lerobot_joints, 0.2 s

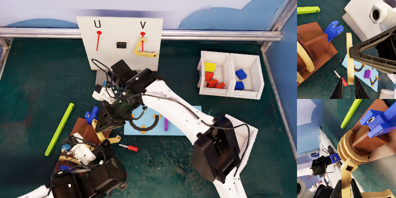R joints 42 131 119 -62 -48 20, 283 116 147, -37 66 -65, 31 -57 -76, 13. L joints -64 69 37 -18 -46 -92, 232 102 137, 84 -7 -53, 36 -67 65, 21. Camera -2 -3 859, 48 -4 -88, -2 -100 3
{"right_j1.pos": 41.9, "right_j2.pos": 130.8, "right_j3.pos": 119.1, "right_j4.pos": -62.5, "right_j5.pos": -48.1, "right_j6.pos": 19.9, "right_grip.pos": 13, "left_j1.pos": -63.8, "left_j2.pos": 68.7, "left_j3.pos": 36.9, "left_j4.pos": -17.8, "left_j5.pos": -46.3, "left_j6.pos": -92.4, "left_grip.pos": 21}

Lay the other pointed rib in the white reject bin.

{"right_j1.pos": 40.0, "right_j2.pos": 130.3, "right_j3.pos": 120.0, "right_j4.pos": -66.2, "right_j5.pos": -44.8, "right_j6.pos": 15.9, "right_grip.pos": 0, "left_j1.pos": -60.9, "left_j2.pos": 67.5, "left_j3.pos": 43.8, "left_j4.pos": -33.6, "left_j5.pos": -41.5, "left_j6.pos": -100.4, "left_grip.pos": 21}
